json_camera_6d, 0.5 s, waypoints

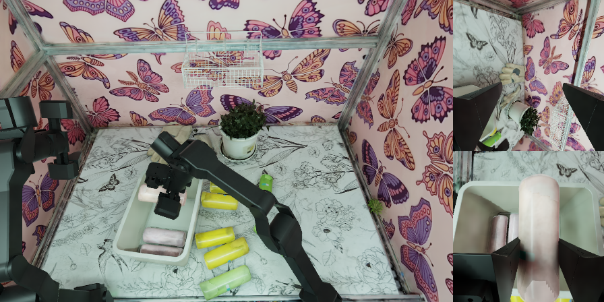R -177 132 783, -48 53 70, 10 -75 65, 38. L -393 -40 696, 1 -21 98, 1 -98 -21, 86. Camera 883, -1 -63 -77
{"right": {"position": [-0.177, 0.132, 0.783], "rotation": [-0.872, -0.382, -0.306, 0.103, -0.755, 0.648], "gripper": 0.038}, "left": {"position": [-0.393, -0.040, 0.696], "rotation": [-1.000, -0.011, 0.010, 0.009, -0.977, -0.214], "gripper": 0.086}}

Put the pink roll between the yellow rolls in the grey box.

{"right": {"position": [-0.187, 0.134, 0.782], "rotation": [-0.867, -0.394, -0.306, 0.110, -0.749, 0.653], "gripper": 0.033}, "left": {"position": [-0.392, -0.039, 0.696], "rotation": [-1.000, -0.012, 0.010, 0.010, -0.978, -0.211], "gripper": 0.086}}
